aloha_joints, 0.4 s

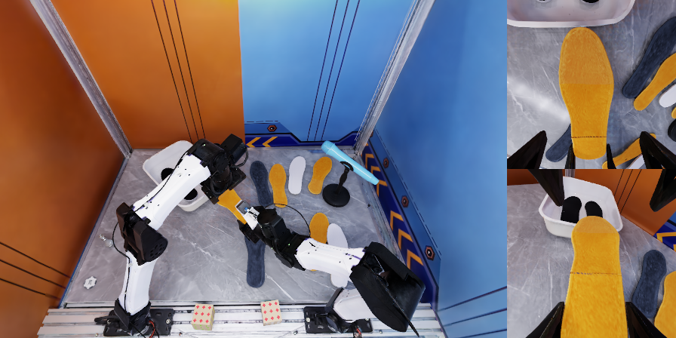R joints 47 80 34 21 8 -11, 294 -28 138, 73 54 -42, 67 -70 25, 57. L joints -39 122 131 -86 -7 -80, 355 38 207, 26 -4 -97, 64 -74 20, 90. Camera -129 -56 878, 65 0 -76, -1 -100 -1
[-0.687, 2.124, 2.279, -1.494, -0.123, -1.388, 0.99, 0.812, 1.405, 0.586, 0.367, 0.145, -0.201, 0.62]

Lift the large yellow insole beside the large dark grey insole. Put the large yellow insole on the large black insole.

[-0.688, 2.097, 2.270, -1.496, -0.120, -1.408, 1.00, 0.812, 1.387, 0.619, 0.422, 0.135, -0.202, 0.42]
